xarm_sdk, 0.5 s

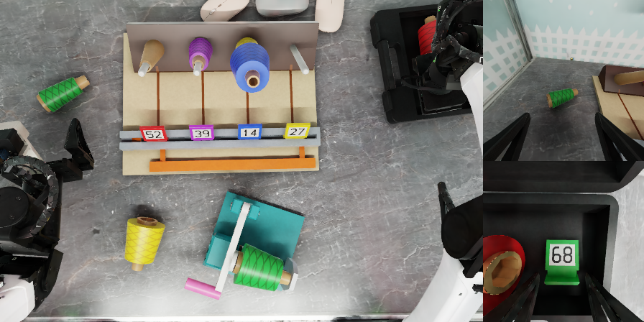R 490 -410 28, 4 -32 -95, -99 -14 0, 65. L 390 311 100, 94 14 -32, 16 -99 2, 92. Camera 278 -4 719, 10 -3 -99, 0 -100 3
right.set_servo_cartesian([490.5, -409.9, 28.3, 179.8, -19.0, -81.9])
right.set_gripper_position(601)
left.set_servo_cartesian([389.9, 310.7, 99.6, 176.4, -71.5, 12.3])
left.set_gripper_position(850)

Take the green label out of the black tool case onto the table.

right.set_servo_cartesian([492.3, -411.7, 25.6, 180.2, -18.7, -81.3])
right.set_gripper_position(225)
left.set_servo_cartesian([389.9, 310.7, 99.7, 176.4, -71.5, 12.3])
